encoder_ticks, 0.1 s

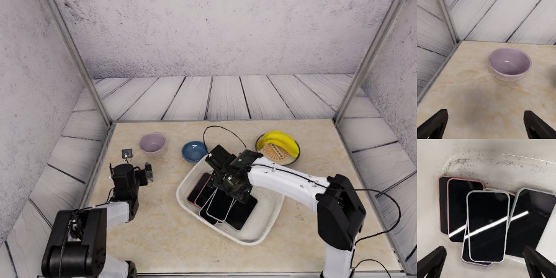R joints 49 108 89 -56 8 73, 292 -7 121, 29 11 -95, -39 -90 -22, 87. L joints 2 84 26 34 -8 -1, 395 345 120, 91 18 -38, 17 -98 -5, 87. Camera -146 37 885, 66 2 -75, 1 -100 -2
2611,3275,3057,1415,2140,2876,87,2073,2999,2348,2440,1953,2040,87

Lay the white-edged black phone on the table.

2619,3298,3065,1409,2139,2890,87,2073,2999,2348,2440,1953,2040,87
